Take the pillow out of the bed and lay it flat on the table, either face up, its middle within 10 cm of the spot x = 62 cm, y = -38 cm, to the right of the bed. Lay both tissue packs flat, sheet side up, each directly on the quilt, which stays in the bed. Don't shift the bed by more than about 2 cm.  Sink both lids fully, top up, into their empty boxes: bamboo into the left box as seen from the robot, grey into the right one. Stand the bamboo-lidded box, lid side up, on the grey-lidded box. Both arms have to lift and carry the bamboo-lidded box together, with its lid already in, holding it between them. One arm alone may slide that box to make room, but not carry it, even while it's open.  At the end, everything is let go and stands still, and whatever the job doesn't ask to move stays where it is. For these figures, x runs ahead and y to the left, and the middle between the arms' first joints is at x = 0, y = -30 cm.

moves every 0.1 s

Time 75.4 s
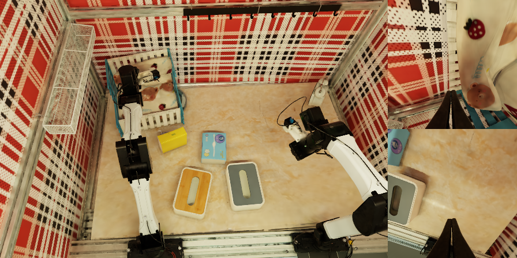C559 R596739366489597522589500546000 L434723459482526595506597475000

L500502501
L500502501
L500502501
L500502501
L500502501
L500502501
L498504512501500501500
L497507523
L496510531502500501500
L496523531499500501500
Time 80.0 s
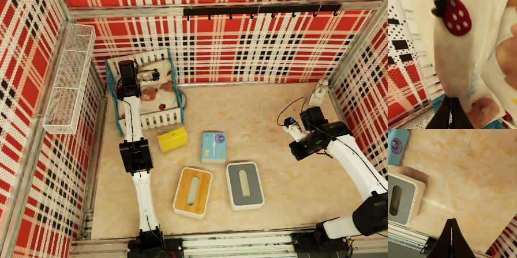C559 R596739366489597522589500546000 L432735460483552584510586449000

L510501482491501498500
L509500485493501498500
L509499488494501498500
L508499490495501498500
L508498491496501499500
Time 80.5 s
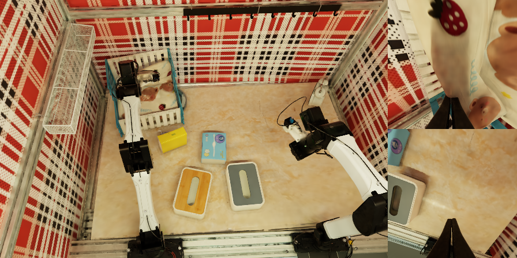C559 R596739366489597522589500546000 L433736457483555581511583446000

L508498492497501499500
L508497493497501499500
L507497494
L506497496
L505496498
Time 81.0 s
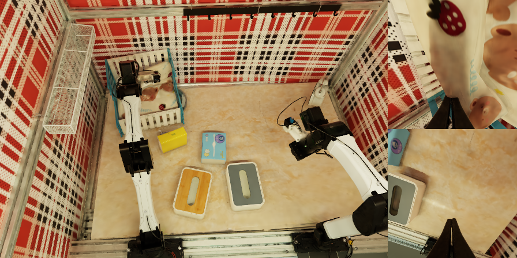C559 R596739366489597522589500546000 L434736456483558580511581443000

L504496499
L502496500
L502496501
L502496501
L501496501
L500497501
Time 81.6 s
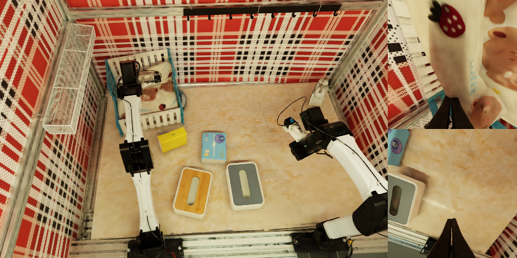C559 R596739366489597522589500546000 L435736455484559579511581442000

L500497501
L500497501
L500497501
L500498501
L500498501
L500498501
L500498501
L500498501
L500498501
hold
L499498501
L500499499
L501500498499500500500
L502503492496500499500
L504505488493500499500
L505508483490500498500
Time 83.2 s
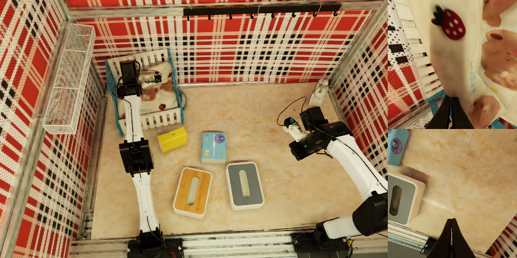C559 R596739366489597522589500546000 L436735454485560579511580441000

L506510479488499498500
L505509482490499498500
L503508486492499499500
L503496482494499499500
L502484477495499500500
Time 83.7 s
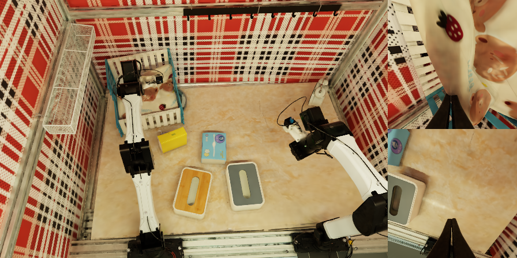C559 R596739366489597522589500546000 L438734449486565575513576436000

L503485476495495494515
L504488479496490488515
L504499482496486483527
L504507483494484481516
L505512481495484480536
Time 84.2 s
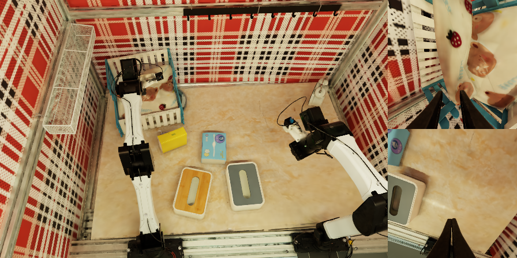C559 R596739366489597522589500546000 L441729443488569571531571437036

L505513479495483479529
L505513478496483479540
L505507483500482480529
L502505490501487486516
L499502497502491492500
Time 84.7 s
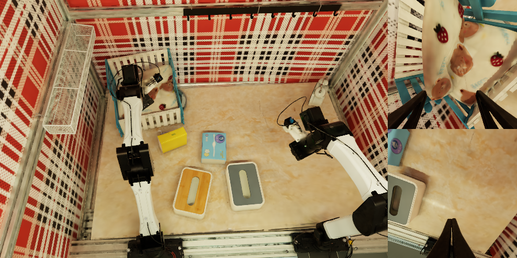C559 R596739366489597522589500546000 L444734434493576565558556441085

L496499503502495497500
L496500502501497499500
L496501501
L496501501
L496501501
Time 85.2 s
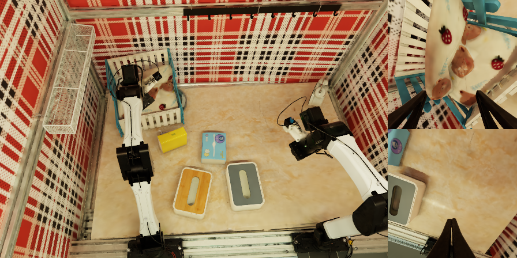C559 R596739366489597522589500546000 L444734435493575566561556443085

L496501501
L496502501
L496502501
L497502501
L497502500
L498502501
L498502501
L499502501
L499502500
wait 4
L495501511503504506500
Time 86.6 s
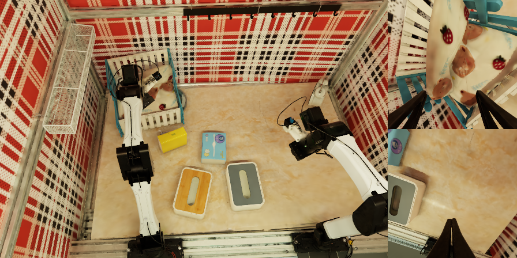C559 R596739366489597522589500546000 L444733435492574566560557444085

L490501522507507513500
L486501531510510518500
L483505536511511521500
L485511534508508517500
L486513532506506513500
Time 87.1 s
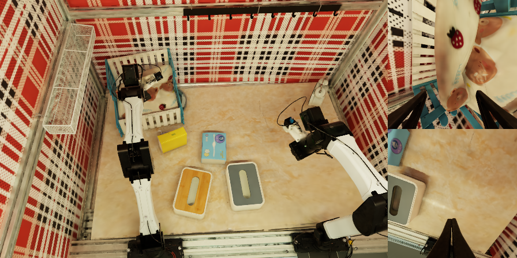C559 R596739366489597522589500546000 L440734445487565575542572445085

L489514528504503508500
L491516524502502504500
L492520518
L494523513
L495527508497500500500
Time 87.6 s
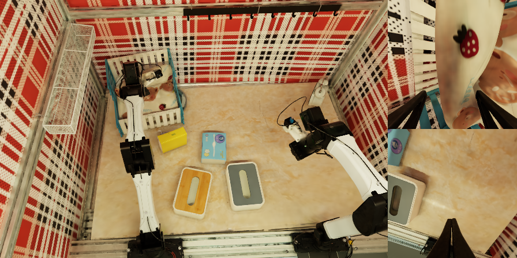C559 R596739366489597522589500546000 L438737455485560579536577448085

L496528507496499500500
L497525505496499500500
L497523503496499500500
L498522501496500499500
L498520501497500499500
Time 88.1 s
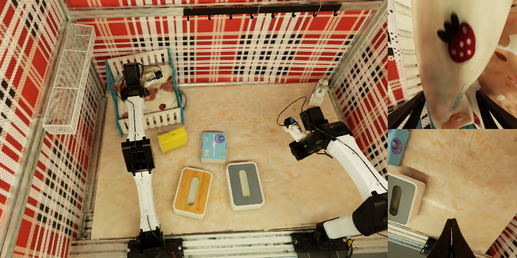C559 R596739366489597522589500546000 L437742457485560579536577448085

L499518501497500499500
L499516500497500499500
L499515500497500499500
L499515500497500499500
L499514499
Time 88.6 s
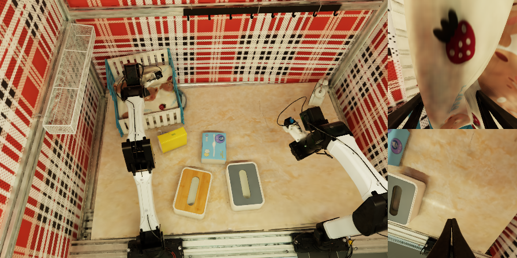C559 R596739366489597522589500546000 L437742457485560579536577448085

L499514499497500499500
L499514498497500499500
L499513498
L499509498
L499506499
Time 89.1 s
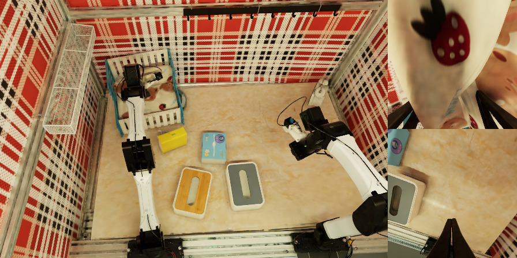C559 R596739366489597522589500546000 L437745457485561578536576447085

L499505499
L500503499
hold
L501497500
L501497500
L501497500
L501496500
L500497500
L500497500
L500497500
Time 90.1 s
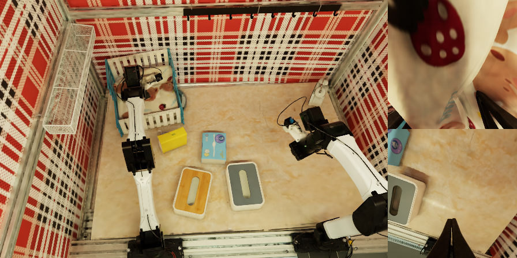C559 R596739366489597522589500546000 L437747457485563577537575446085

L500497500
L500496499500500500495
L499495498500500500495
L499495498501500500492
L500494498501500500492
L500493498501500501492
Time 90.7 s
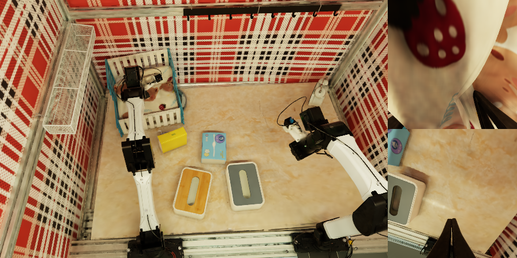C559 R596739366489597522589500546000 L437748457485563576537575445075

L500491498501500501492
L500491498501500500492
L501492498500500500492
L501494499500500500492
L501495499500500500492
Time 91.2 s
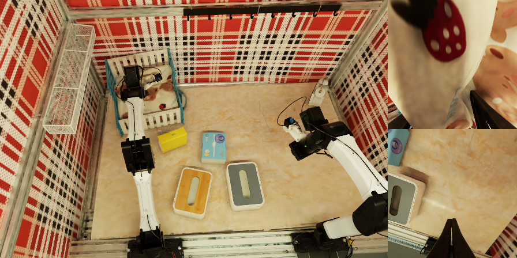C559 R596739366489597522589500546000 L437746457485562577537576446063

L501497499500500500492
L501498499500500500492
L501500499500500500492
L501502499499500500492
L500503500499500500492
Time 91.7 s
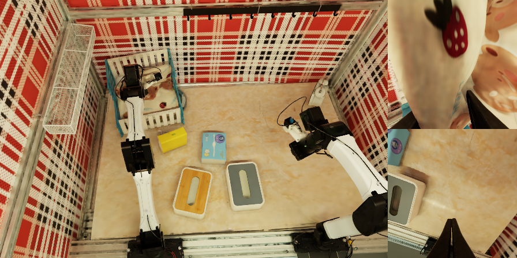C559 R596739366489597522589500546000 L437744456485562577537576446051

L500503500500500500492
L501504501500500500492
L500505501500500500492
L500506502500500500492
L500506501499500500492
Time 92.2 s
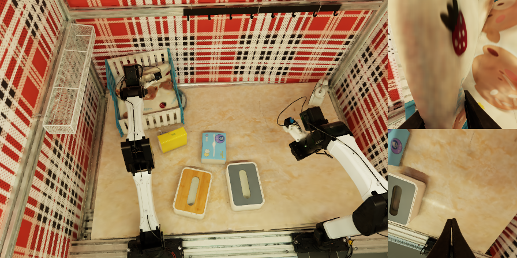C559 R596739366489597522589500546000 L437743456485561578537577447040

L500508500498500500492
L500508500498500500492
L500508500498500500492
L500508500498500500492
L500508500498500500492
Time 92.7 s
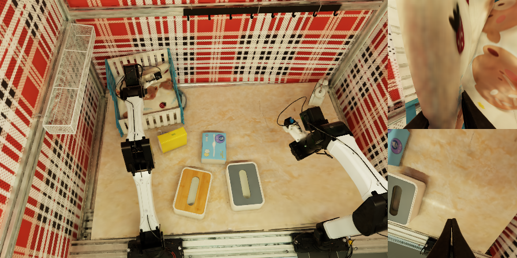C559 R596739366489597522589500546000 L437743457485561578537576447033

L500508500499500500495
L500508499499500500495
L500508499499500500506
L501507498
L501507496497500499500
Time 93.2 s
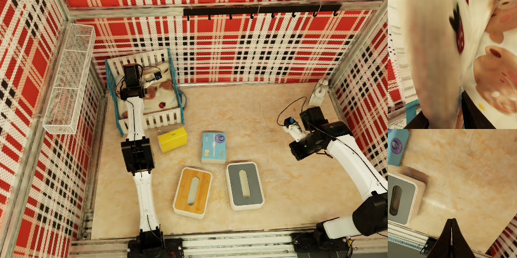C559 R596739366489597522589500546000 L437743458485560579536578448032

L501507496497500499500
L501500493497500499500
L502494490497500499500
L503489488497500499500
L504483486
L504477485
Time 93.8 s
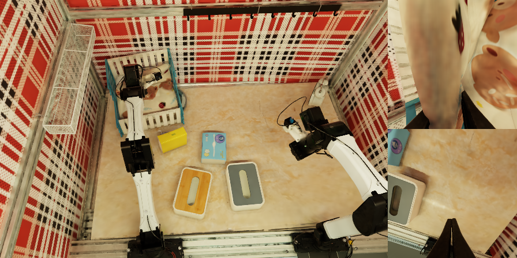C559 R596739366489597522589500546000 L437743456485561578536576447032

L504471484
L503472488
L502472492
L501472495503500501500
L500471496504500501500
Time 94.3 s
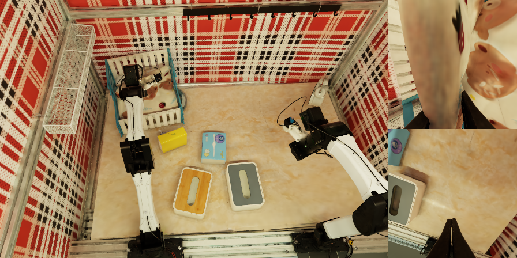C559 R596739366489597522589500546000 L437744453485565575537574443032

L500471496504500501500
L500471497504500501500
L500472499505500501500
L500473502506500501500
L499474504507500501500
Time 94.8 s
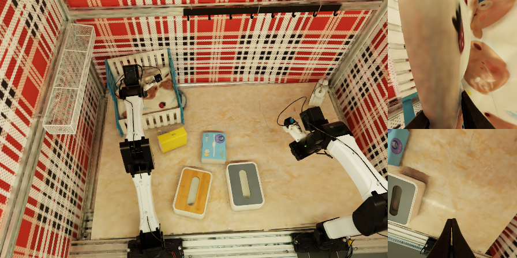C559 R596739366489597522589500546000 L438743451486567573538572441032

L499476505507500501500
L499478506507500501500
L499483506506500501500
L499488506505500501500
L499492505504500501500
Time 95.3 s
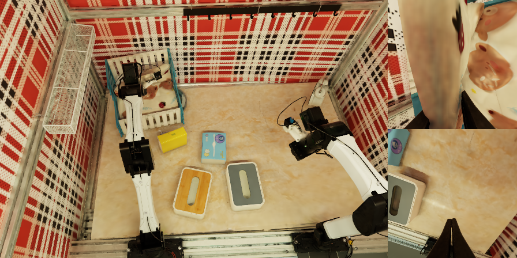C559 R596739366489597522589500546000 L438738451485564576537574444032

L499494504
L499496502
L500498501
hold
hold
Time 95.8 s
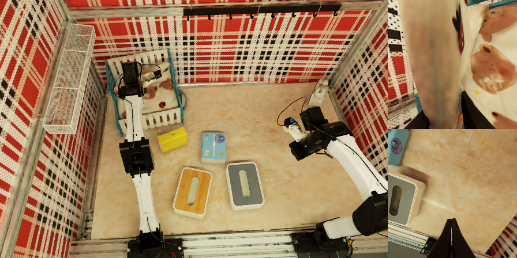C559 R596739366489597522589500546000 L437737452485562577537576446032

hold
L502493488
L505486477
L507480467
L507474467
L509479464
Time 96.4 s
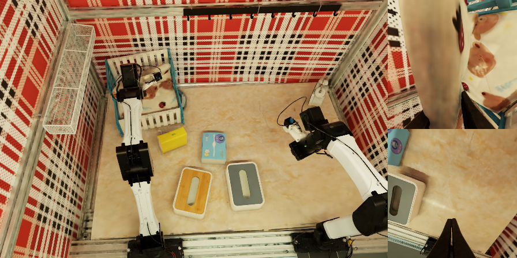C559 R596739366489597522589500546000 L439727441485561578537576447032

L511490459
L513500453
L515502450
L521497453498501500500
L527493457499503500500
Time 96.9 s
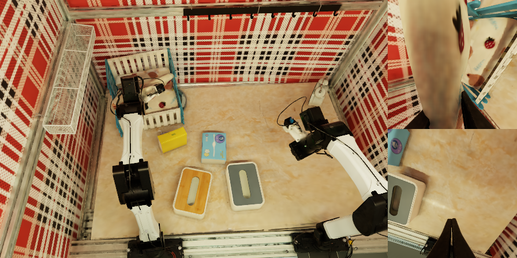C559 R596739366489597522589500546000 L445720420485561578535577447032

L540488468500508501500
L551489474499512501500
L562494483499517502500
L567503487497520504500
L570516494496522505500
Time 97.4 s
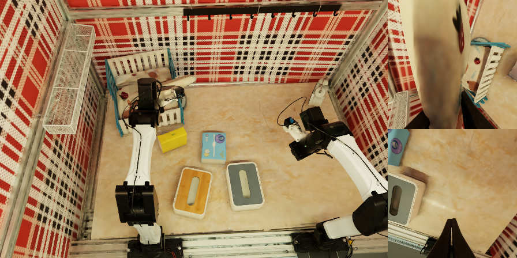C559 R596739366489597522589500546000 L467706412498553585523583449032

L571524501496523505500
L571533509496523505500
L570537517498523505500
L567547526498521504500
L566555532498520504500
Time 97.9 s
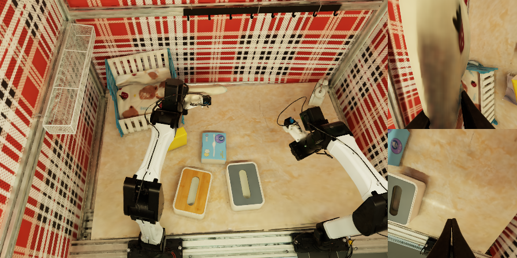C559 R596739366489597522589500546000 L493711416518551584503585447031

L564555535499518504500
L563550536502518503500
L562546536503517502500
L561546535504516502500
L561550535503515502500
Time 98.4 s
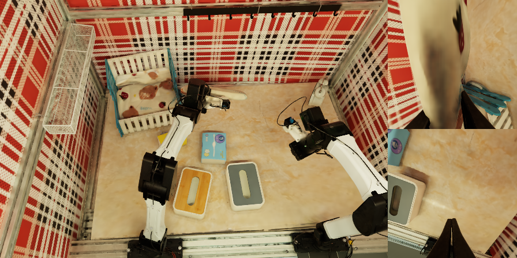C559 R596739366489597522589500546000 L516726428533549581490587451031

L561555533502515502500
L560559532501514502500
L558561531500514502500
L556564530500513503500
L556566529500513503500
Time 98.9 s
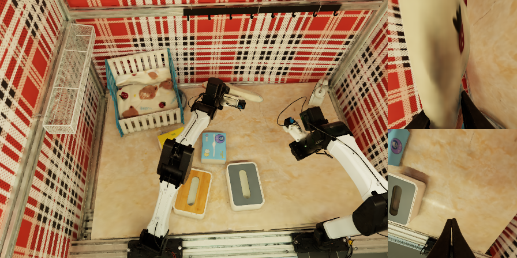C559 R596739366489597522589500546000 L538739443544544578482589459031

L539556517498509503500
L522546505496506502500
L509536496494504502500
L504528497495503502500
L504528498495503502500
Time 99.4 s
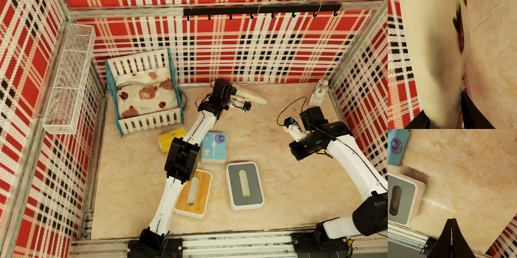C559 R596739366489597522589500546000 L545745446548544576479590462031

L504528498495502502500
L503528498495502502500
L501528497495501502500
L501522497496501502500
L500511498
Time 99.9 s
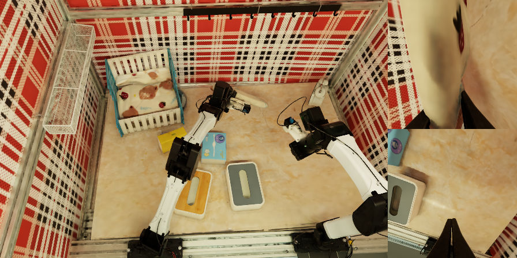C559 R596739366489597522589500546000 L545751446549547574477588459031

L500505498
L500503499
L500503499
L500503499
L500502499
L500502499
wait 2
